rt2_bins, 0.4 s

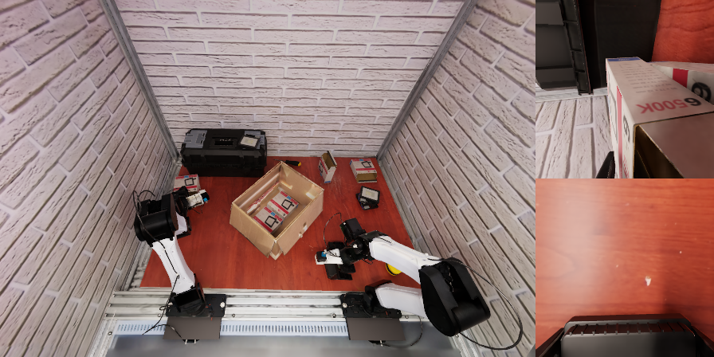R 140 -191 18, -4 41 -91, 100 8 -1, 90. L 461 447 76, 96 18 -22, -22 -4 -97, 13. Camera -128 71 893, 63 -1 -78, 0 -100 2

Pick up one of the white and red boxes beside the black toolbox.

0 128 128 128 128 128 128 121 129 128 128 128 127 127 252
